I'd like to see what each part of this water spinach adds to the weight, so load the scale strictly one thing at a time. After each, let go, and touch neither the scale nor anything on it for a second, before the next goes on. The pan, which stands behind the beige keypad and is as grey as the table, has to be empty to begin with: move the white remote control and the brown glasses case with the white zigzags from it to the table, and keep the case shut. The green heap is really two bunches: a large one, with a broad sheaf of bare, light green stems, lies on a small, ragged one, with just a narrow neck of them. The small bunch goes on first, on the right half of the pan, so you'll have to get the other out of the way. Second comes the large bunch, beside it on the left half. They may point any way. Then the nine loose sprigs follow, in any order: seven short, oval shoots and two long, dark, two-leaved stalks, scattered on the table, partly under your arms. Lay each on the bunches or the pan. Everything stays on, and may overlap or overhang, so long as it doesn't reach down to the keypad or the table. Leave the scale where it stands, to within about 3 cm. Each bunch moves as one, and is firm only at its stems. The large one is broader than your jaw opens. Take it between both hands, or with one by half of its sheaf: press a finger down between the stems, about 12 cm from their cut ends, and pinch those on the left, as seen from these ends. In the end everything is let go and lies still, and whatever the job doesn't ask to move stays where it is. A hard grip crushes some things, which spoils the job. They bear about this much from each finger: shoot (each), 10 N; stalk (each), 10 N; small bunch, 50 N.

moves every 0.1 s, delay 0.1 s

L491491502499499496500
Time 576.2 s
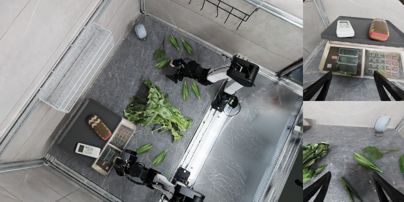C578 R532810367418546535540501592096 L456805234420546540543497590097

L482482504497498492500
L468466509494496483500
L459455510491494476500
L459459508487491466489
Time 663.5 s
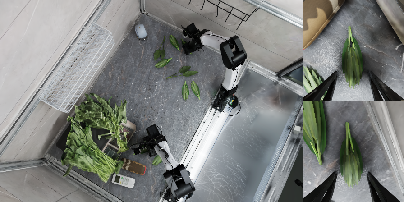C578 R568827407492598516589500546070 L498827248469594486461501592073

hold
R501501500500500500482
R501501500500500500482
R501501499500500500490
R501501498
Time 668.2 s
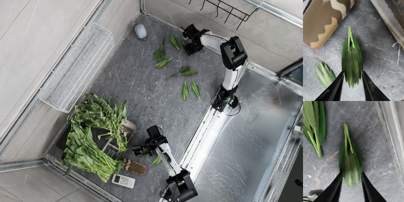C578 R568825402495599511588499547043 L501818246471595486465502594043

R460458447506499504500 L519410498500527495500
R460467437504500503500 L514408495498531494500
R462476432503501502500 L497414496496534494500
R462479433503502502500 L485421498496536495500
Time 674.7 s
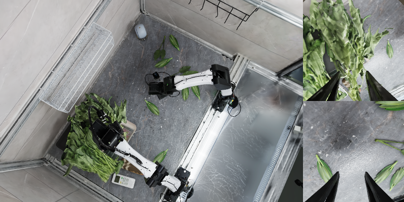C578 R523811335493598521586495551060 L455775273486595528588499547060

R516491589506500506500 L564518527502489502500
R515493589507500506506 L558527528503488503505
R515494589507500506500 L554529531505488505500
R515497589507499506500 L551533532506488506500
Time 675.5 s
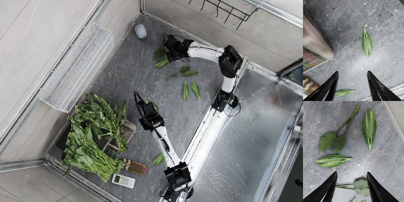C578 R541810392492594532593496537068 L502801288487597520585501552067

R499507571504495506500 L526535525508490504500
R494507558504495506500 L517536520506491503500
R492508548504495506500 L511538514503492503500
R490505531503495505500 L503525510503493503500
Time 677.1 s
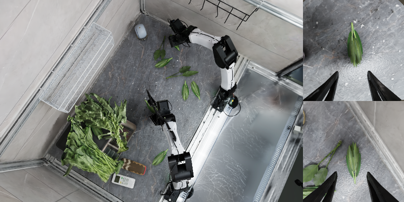C578 R543816418485592535592500540068 L513816297480595525579501561067

R498503507 L497506508500499500500
R495507515 L493513516500498500500
R493512520 L491521520501497500500
R494516520 L490520523503496500500
R495519516 L492512519504496501500
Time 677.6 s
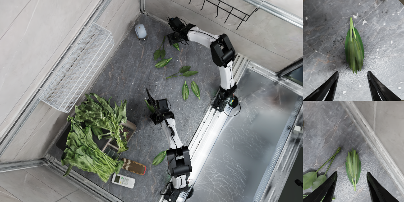C578 R541818423485592536592500539068 L513824298481596521579503561067

R495521513 L493504517505497501500
R496518508 L494500514505498501500
R496514505 L495501509503498501500
R497508503 L496501507
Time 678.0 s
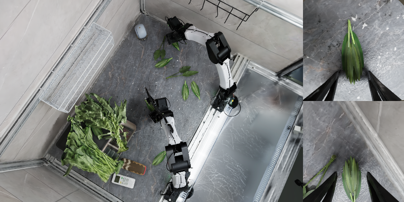C578 R540825427486593535592499540068 L512827302480595523577501563067

R497504502 L496502505
R498503501 L497502503
R499503500 L497502503
R500504499 L497502502
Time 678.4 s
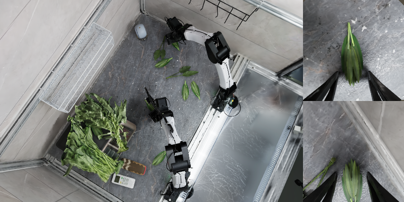C578 R540826428485592536592500540068 L511827302479595524577501564067

R501504498 L497502502
R501504498 L497502502
R501504498 L498502500
R501504498 L499502499
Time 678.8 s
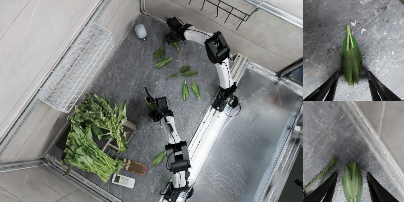C578 R539826429485592536592500540068 L511827304479595524577501564067

R502504498 L499502498
R501503498 L499502498
R502503498 L499502498
R502503497 L499502498
R502503498 L499502498
R502503498 L499502498
R502503498 L499502497
R502503498 L499502498
R502503498 L499502497
R502503497 L499502497
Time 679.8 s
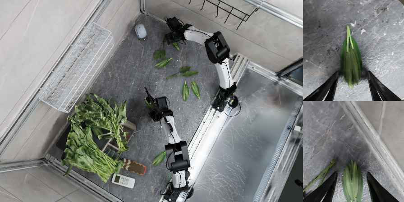C578 R539826429484592536592500540068 L511827304479595525577501564067

R502503497 L499502497
R502503497499499499484 L499502498
R502503497499499499484 L499502498
R503503497498500499491 L499502498
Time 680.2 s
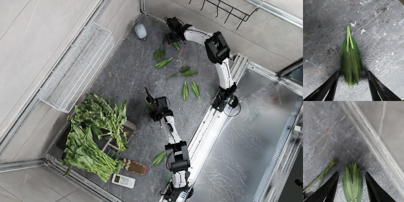C578 R539826429484592537592500540057 L511827304479595525577501564067

R503503496 L500502497
R503502496 L500502497
R503503496 L499502497
R503502496498500498488 L500502497
R503502496498500498488 L500502497
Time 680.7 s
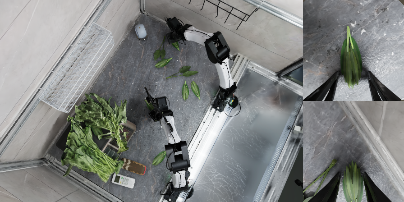C578 R539826429484592537591500540050 L511827304479595525577501564067

R503503497498500499493 L500502497
R503502497 L500502497
R503502497 L500502497
R503502497 L500502497
R503502497 L500502497
R503502497 L500502497
R503502497 L500502497
R503502497 L500502497
R503502497 L500502497
R503502497 L500502497
R503502497 L500502497
R503502497 L500502497
R502502497 L500502497499500499485
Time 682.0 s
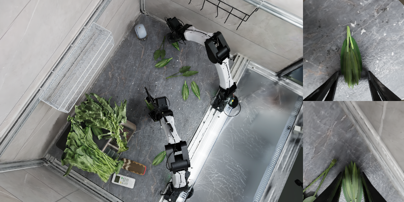C578 R539826429484592537591500541043 L511827304479595525577501564067

R502502497 L500502497499500499485
R503502497 L499502496499500500491
R502502497 L500501496
R502502497 L500501496
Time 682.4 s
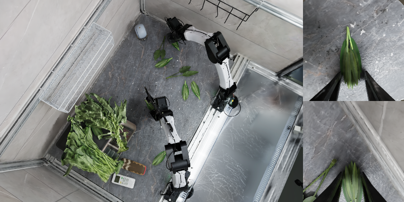C578 R539826429484592537591500541043 L511827304479594525577500564053

R502502497 L500501496
R502502497 L500502496499500500488
R502502497 L500502496499500500488
R502502497 L500501495498500500493
R502502497 L501502495
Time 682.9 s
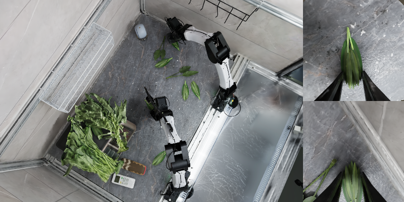C578 R539826429484592537591500541043 L511827304479594525577500564043

R502502497 L501501495
R503502497 L501502495
R503502497 L501502495
R502502497 L500501495
R503502497 L501501495
R502502497 L501502495
R502502497 L501501495
R503502497 L501501496
R503502497 L501501496
R502502497 L500501497
R502493497 L499492497
R502483497 L499482497
R499473486 L492465494499501500500
R495464476500499499500 L486449493
R488458455502498501500 L475427492503503500500
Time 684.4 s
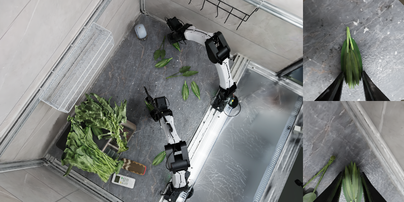C578 R541826426486594532591499540043 L510826301479596520576504564043

R478453443505497503500 L468407496508504500500
R467450433508496506500 L461394499512507501500
R462450432510497508500 L459393497512509500500
R464457432510499509500 L455404489510511500500
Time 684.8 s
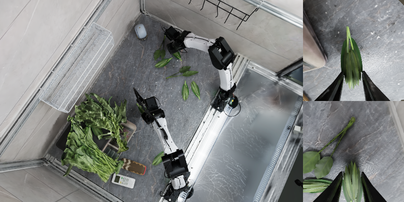C578 R539821403490596526588497547043 L497807295479596516576505565043

R467463431510500509500 L453414483508512500500
R467468431509501509500 L449425478508513500500
R467471430509501510500 L446432478508514501500
R466473429509501510500 L441447478509514502500
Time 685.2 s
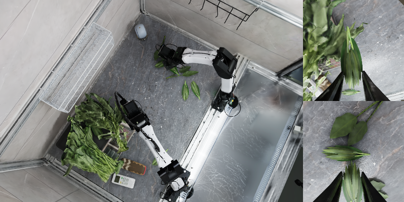C578 R533817378489596526585495553043 L479787289480596520578503563043

R467475428508501511500 L438463478508515503500
R466477427507502511500 L436477477508515504500
R466479427506502512500 L433481480510515507500
R464481427506502512500 L438488485510515508500
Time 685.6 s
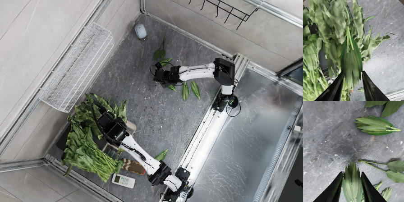C578 R526816347488595528580493559043 L453777274481596522581502559043

R460485427505503512500 L441493490510514509500
R461491431504503512500 L454501498510513508500
R464495435504504511500 L464506504509512508500
R468497445503504511500 L478510511508510505500
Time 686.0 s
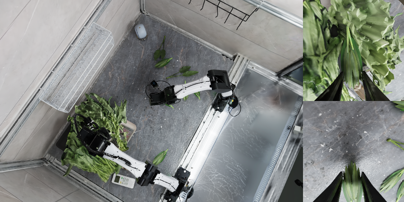C578 R519818322486595529577492563043 L435784264482595524584502554043

R468498451503504512500 L485514518507509503500
R472502464502504512500 L490515521506507501500
R474506473502503512500 L492513520505505500500
R475506484502503512500 L492500519507504503500
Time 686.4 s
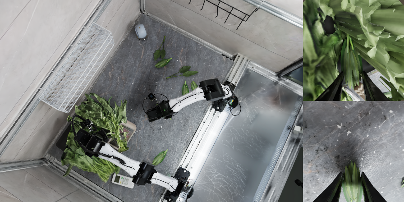C578 R516822308486594530577491563043 L432792263487597522586500550043

R474503490501503513500 L492487519508504505500
R473497492501502513500 L493482518509504506500
R474497493500501512500 L493482518509503506500
R476496493500501512500 L494483518509503506500
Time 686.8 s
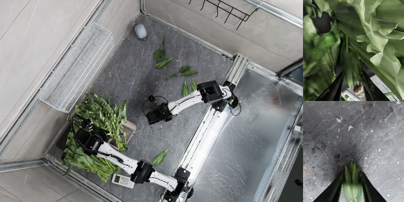C578 R516826306487594532579490561043 L432797263490597521587498550043

R476496493500500511500 L494483518509503506500
R477496493500501511500 L494483517508503506500
R478496493500500510500 L495484513506502505500
R478496493500500510500 L495485508505501504500
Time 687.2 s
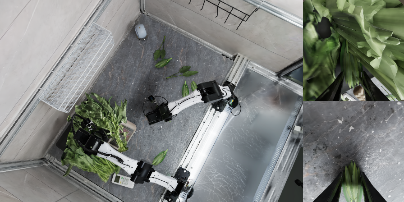C578 R515826306485594532579491561043 L431796265489596525587498549043

R480496494500500509500 L497489506503501504500
R481496494500500509500 L500495503
R482496494500500508500 L501497501
R483496494500500508500 L503497499
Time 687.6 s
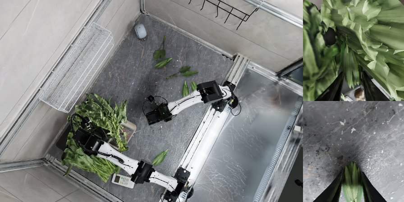C578 R514826306484593532579493561043 L429793267486595529588499548043

R485496494500500507500 L502496498
R489496496500500505500 L502496498
R492496497500500504500 L502496498
R494496497500500503500 L502496498
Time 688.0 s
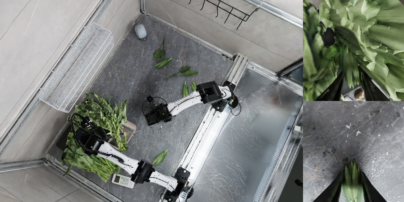C578 R511826305480592533579496561043 L430794267486595529588499548043

R497496498 L501497498
R498496499 L500498499
R499496500
R499496500 L500502499
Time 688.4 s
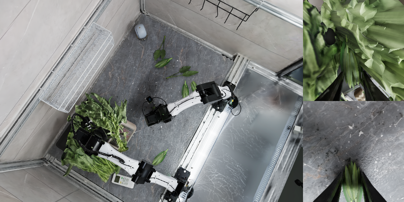C578 R510827304478592532579497561043 L430792267485595529588499548043

R499496500 L500502499
R500496500 L500502499
R501498501 L500502499
R501498501
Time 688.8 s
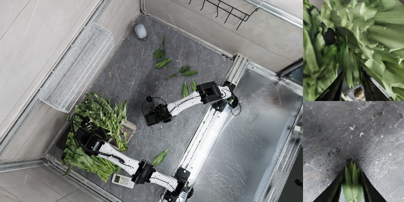C578 R510826304477592532579498561043 L430792267485595529588499548043

R501498501
R501498501
R501498500500500500514 L500501500500500499514
R501499501500500500514 L500501500500500499514
R501498500500500500509 L500501500500500499509
hold
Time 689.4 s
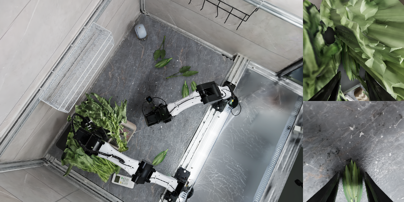C578 R510826304477592533579498561056 L430793267486595528588499548056

hold
L498501501
L499503500
L500505500
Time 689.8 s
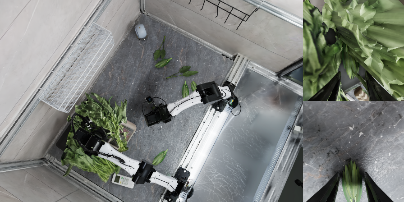C578 R510826304478592533579498561056 L430791267485595529588500548056

R502486498 L501493498501500502500
R503474496 L502479496503500504500
R504464500499502501500 L505461496505499506500
R503458505497504502500 L507439496507499510500
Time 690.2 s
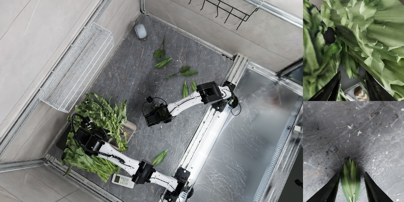C578 R511824304479592533579496561056 L430791267485595528588499548056

R505462525496507501500 L521433502507499509500
R508470541496510500500 L532435507506498507500
R510479562494514499500 L552455515503497502500
R513487575493517498500 L567477521499497497500
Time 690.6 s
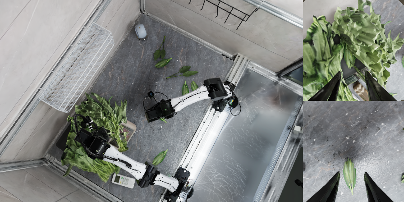C578 R511812310478592533583501555056 L435776267478592533588503548056

R516495581491518496500 L576501524497495494506
R515499580490519496500 L572511526497493496506
R514502577489519496500 L567519525498490498506
R514503575489520497500 L562520526500489502500
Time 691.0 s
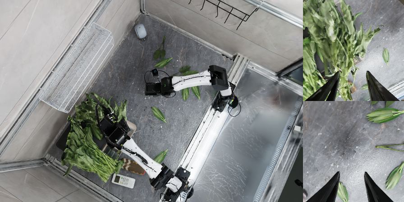C578 R514808339487594532595503532056 L463777276488595527589498546062

R510502574489520498500 L558524527502488504505
R506503575490521498500 L556526528504487505500
R506511576490521497496 L552531530505487506500
R509519575490520495500 L550534530506487506500
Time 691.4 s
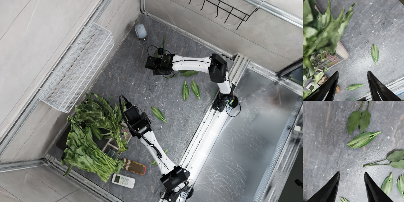C578 R517805367493596529600505505056 L488789284489597522587498549067

R511522571490518494500 L546536529507487506500
R510521567491517495500 L542537528507488505500
R509520558492513496500 L532534526508488505500
R510522549492510496500 L524535524507489505500
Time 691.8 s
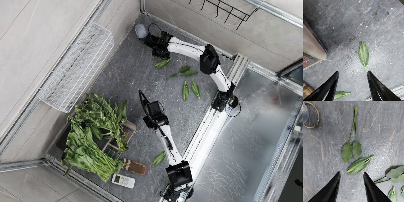C578 R519808394501597525598503482053 L508803291487597522585500553067

R510525536492507496500 L513538517505490504500
R509527527493504496500 L506541512502492503500
R507524512493501496500 L499529506502493503500
R504519502494499497500 L495516504502495503500
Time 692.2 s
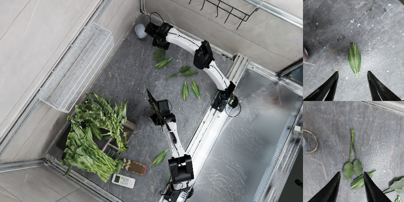C578 R521811408505597523596501472053 L515813296484596524582499558067

R502514497494499498500 L495507502502496503500
R502512498495499499500 L496506500501497503500
R501512498495499499500 L496507498500497503500
R501514498495499499500 L497507497499498502500
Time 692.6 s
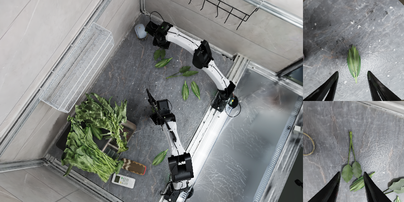C578 R522812409507597522596500471053 L514814297483595526580499559067

R500513497496499499500 L498506497
R500509498497499500500 L498504498
R500503500 L499504498
L500504498
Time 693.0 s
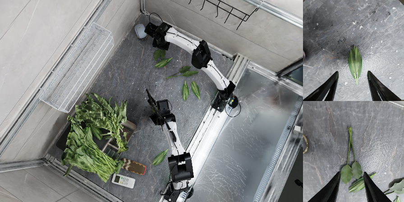C578 R522815407507598518596498473053 L513815297481595525580500561067

R501501502 L500502498
R501501502 L500501500
hold
hold
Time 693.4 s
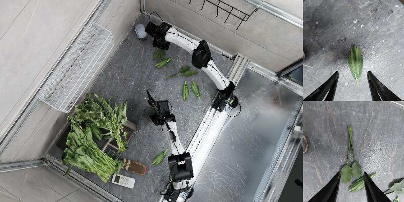C578 R522815408507598518596498473053 L513816297481595525579500561067

hold
hold
hold
hold
hold
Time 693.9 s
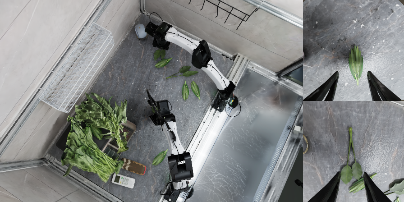C578 R522815408507598518596498473053 L513816297481595524579501561067

hold
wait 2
R501506507 L497506508501499500500
R503513514 L493513515
R503523517 L491521519
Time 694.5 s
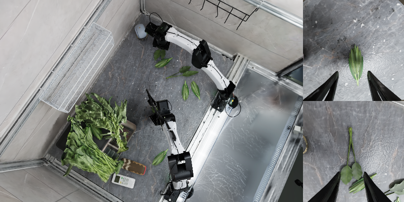C578 R522816408507598518596498473053 L513817297481595524579501561067

R502530517 L491522521502498501500
R500527511 L493515517503498501500
R498522505 L493508514504498501500
R496514502 L494501511505498501500
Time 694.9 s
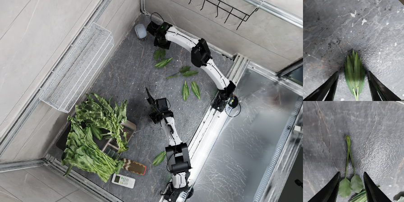C578 R524824413508598517596497472053 L512826300481596521579502561067

R496510502 L494501510505498501500
R496507502 L495501507503498501500
R498507500 L496502504
R499506500 L496501502
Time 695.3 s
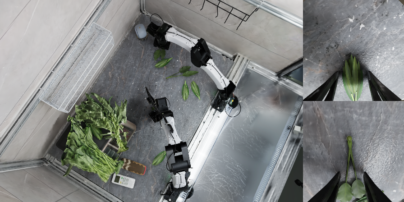C578 R523825413507598518596499472053 L512827302481595524579501561067

R499506499 L496501502
R499505499 L496501502
R499505499 L496501501
R499504499 L496501501
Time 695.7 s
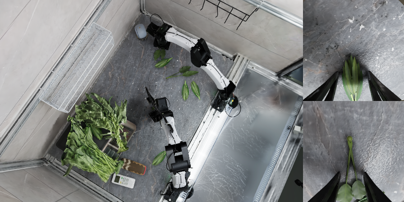C578 R523826413507598518596499472053 L512827303481595524579501561067

R499503499 L496501500
R499502499 L497501500
L498501499
L499501499
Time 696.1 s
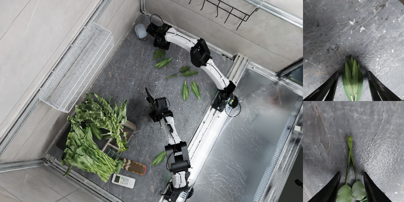C578 R523826413507598518596499472053 L511827303480595525578500562067

hold
hold
hold
hold
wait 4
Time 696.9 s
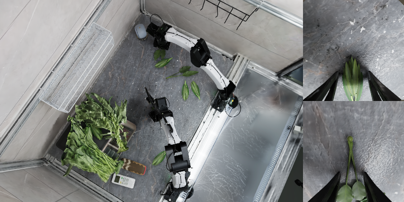C578 R523826413507598518596499472053 L511827303480595525578500562067

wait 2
R501501500500500500482
R501501500500500500482
R503501498499500499490
R504501497
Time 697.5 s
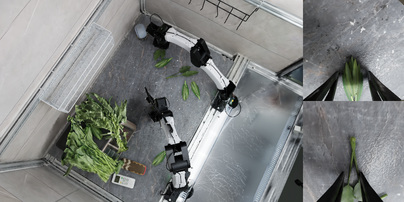C578 R522827414505598519596500472036 L511827303480595525578500562067

R504501497
R504501497
R504501497499500498487
R504501497499500498487
R504501497499500498493
